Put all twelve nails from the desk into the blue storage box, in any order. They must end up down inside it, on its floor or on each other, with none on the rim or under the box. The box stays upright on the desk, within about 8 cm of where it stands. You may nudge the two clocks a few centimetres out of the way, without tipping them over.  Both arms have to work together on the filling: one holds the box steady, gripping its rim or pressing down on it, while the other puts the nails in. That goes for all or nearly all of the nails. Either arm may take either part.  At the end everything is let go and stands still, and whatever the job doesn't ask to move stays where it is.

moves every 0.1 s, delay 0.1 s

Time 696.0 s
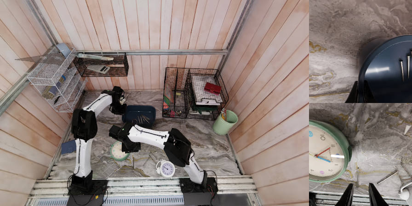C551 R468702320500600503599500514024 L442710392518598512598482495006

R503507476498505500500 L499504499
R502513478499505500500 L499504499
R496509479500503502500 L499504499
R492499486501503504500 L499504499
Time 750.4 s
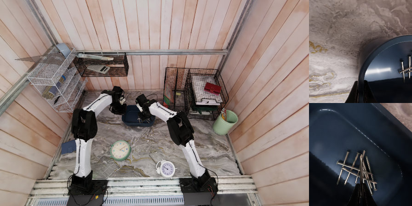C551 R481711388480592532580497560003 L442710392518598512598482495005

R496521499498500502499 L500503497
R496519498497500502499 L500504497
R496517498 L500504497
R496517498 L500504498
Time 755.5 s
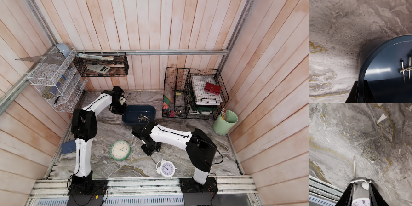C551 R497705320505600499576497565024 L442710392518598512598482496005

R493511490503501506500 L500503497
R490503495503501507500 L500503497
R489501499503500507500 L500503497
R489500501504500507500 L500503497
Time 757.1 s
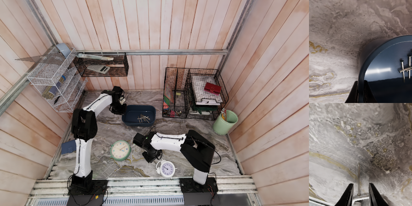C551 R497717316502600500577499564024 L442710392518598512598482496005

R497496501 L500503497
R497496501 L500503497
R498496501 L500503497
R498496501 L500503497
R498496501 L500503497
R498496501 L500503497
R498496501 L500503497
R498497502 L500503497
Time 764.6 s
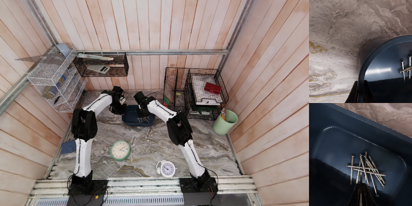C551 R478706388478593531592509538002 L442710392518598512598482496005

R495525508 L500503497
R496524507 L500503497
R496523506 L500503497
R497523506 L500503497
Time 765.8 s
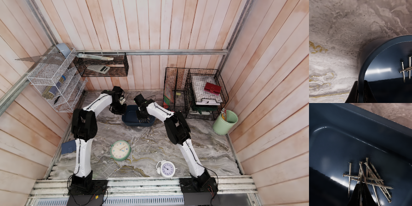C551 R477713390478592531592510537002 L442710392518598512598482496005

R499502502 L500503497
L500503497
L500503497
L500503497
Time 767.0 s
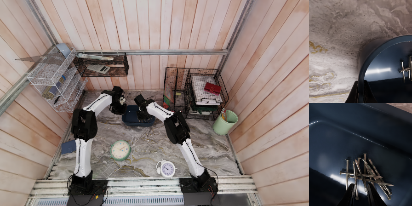C551 R478712389480594528594510534021 L442710392518598512598482496005

R511434482497522499500 L500503497
R516444470496524496500 L500503497
R517449463496525496500 L500504497
R518455458497526495500 L500503497
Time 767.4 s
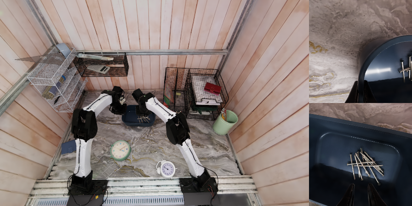C551 R479700385486595527598510514021 L442710392518598512598482496005

R519457459498527496500 L500503497
R520466458500528495500 L500503497
R522476456500528495500 L500503497
R521488458500528494500 L500503497
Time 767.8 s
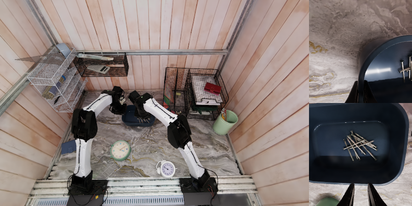C551 R482693374496597524599506489021 L442710392518598512598482496005

R519493462502528495500 L500503497
R517501470504528495500 L500503497
R516507475505528495500 L500503497
R510512486507521497500 L500503497
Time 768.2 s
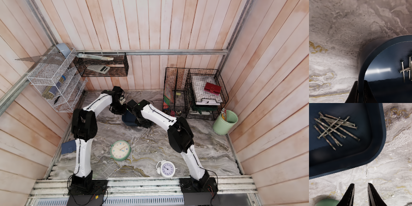C551 R487699361510598519593497464021 L442710392518598512598482496005

R506514494508514499500 L500503497
R504512499508508501500 L500503497
R501506503508504502500 L500503497
R499501504508502502500 L500503497
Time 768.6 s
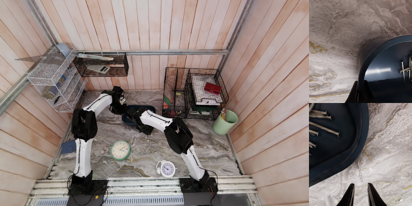C551 R489710357516597517587494451021 L442710392518598512598482496005

R497497505507500502500 L500503497
R498496504506500501500 L500503497
R500495503506499500500 L500503497
R501496502505499499500 L500503497
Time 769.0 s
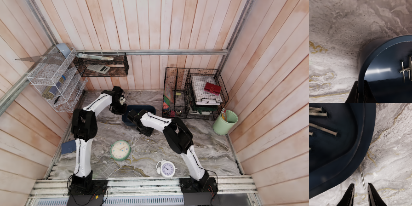C551 R489714357514597519586498449021 L442710392518598512598482496005

R502496501504499498500 L500503497
R502496501504499498500 L500503497
R502498501504499498500 L500503497
R504498500503499497500 L500503497
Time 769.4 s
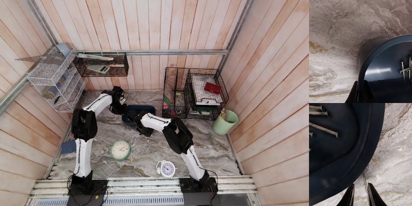C551 R488716358513597521586500449021 L442710392518598512598482496005

R503496500503499497500 L500503497
R503494500503499497500 L500503497
R504494499503499496500 L500503497
R505494499502499496500 L500503497
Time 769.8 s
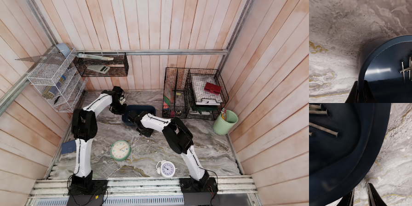C551 R488717358512597521586501449021 L442710392518598512598482496005

R505494498502499496500 L500503497
R505494498502499497500 L500503497
R504495498 L500503497
R503495498 L500503497
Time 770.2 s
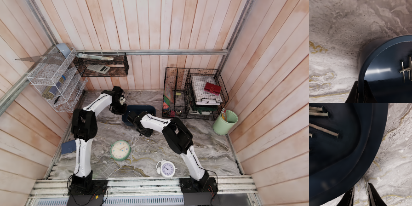C551 R488717358514596523587499450021 L442710392518598512598482496005

R502494499 L500503497
R500494500 L500504497
R499494500 L500503497
R499494500 L500503497
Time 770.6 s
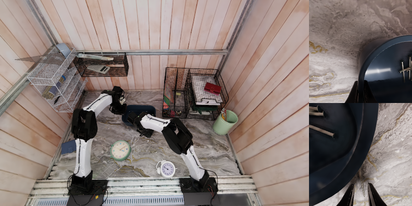C551 R489717358516596523587498450021 L442710392518598512598482496005

R499495501 L500503497
R499496501 L500503497
R499499500 L500503497
L500503497
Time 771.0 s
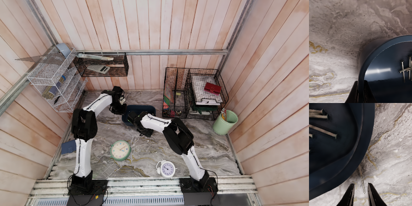C551 R489715358515596524587499450021 L442710392518598512598482496005

L500503497
R500509499499500500500 L500503497
R501516498 L500503497
R500520499 L500503497
R498522501 L500503497
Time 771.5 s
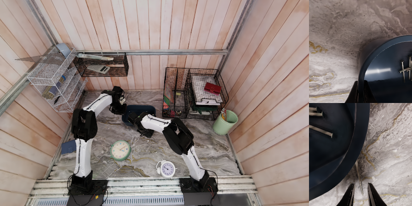C551 R490717357516596523587498450021 L442710392518598512598482496005

R496521503 L500503497
R496523502 L500503497
R497526502 L500503497
R498530501 L500503497
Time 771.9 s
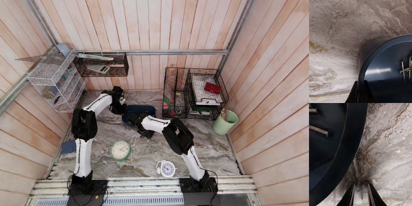C551 R490719357515596524587499450021 L442710392518598512598482496005

R499518501 L500503497
R499506501 L500503497
R498506501497501500480 L500503497
R498506501498501500480 L500503497
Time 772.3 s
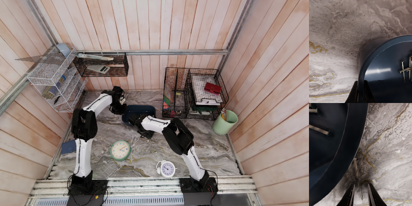C551 R490719357515596525587499450014 L442710392518598512598482496005

R498506501498501500493 L500503497
R498507501 L500503497
R498507501 L500503497
R497507502 L500503497
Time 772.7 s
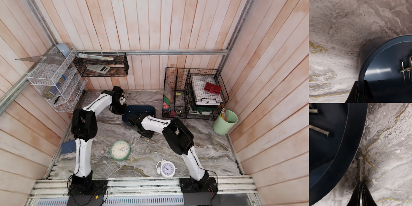C551 R490719357515596525587499450002 L442710392518598512598482496005

R499499499 L500503497
R501490495 L500503497
R506470489 L500503497
R507452485 L500503497
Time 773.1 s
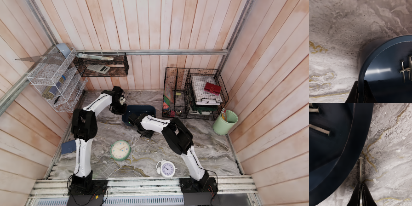C551 R490718357516596523587497450002 L442710392518598512598482496005

R504438488 L500503497
R501431492501500503499 L500503497
R501451494 L500503497
R505474493 L500503497
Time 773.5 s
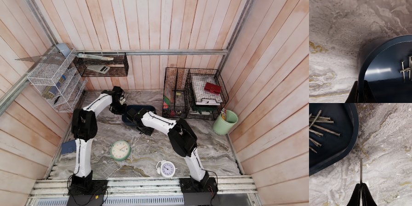C551 R490703355514596524587500450002 L442710392518598512598482496005

R507492491 L500503497
R504495493 L500503497
R501495496 L500503497
R500495497 L500503497
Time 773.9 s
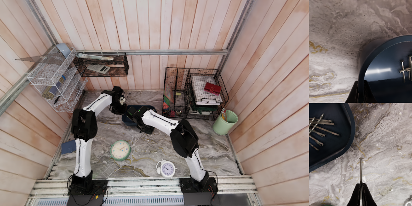C551 R491700354516596522586497450002 L442710392518598512598482496005

R500495498 L500503497
R499495498 L500503497
R499495499 L500503497
R500496499 L500503497
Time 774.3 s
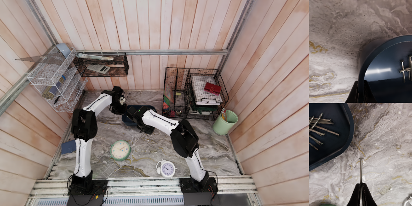C551 R491699353516596522586498450002 L442710392518598512598482496005

L500503497
L500503497
L500503497
L500503497
